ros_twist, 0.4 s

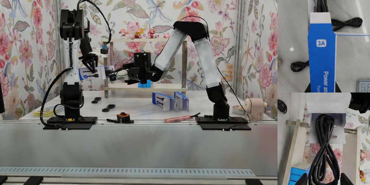R 266 111 185, 86 51 -3, -4 13 99, 45. L 320 275 186, -2 -32 -95, -95 31 -8, 21. Camera -1071 -17 333, 98 4 -19, 4 -100 -1

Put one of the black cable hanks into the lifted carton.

right_twist: {linear: {x: 0.001, y: 0.001, z: -0.008}, angular: {x: -0.02, y: 0.02, z: -0.01}}
right_gripper: {position: 0.034}
left_twist: {linear: {x: -0.013, y: -0.080, z: 0.000}, angular: {x: 0.00, y: 0.07, z: -0.03}}
left_gripper: {position: 0.020}
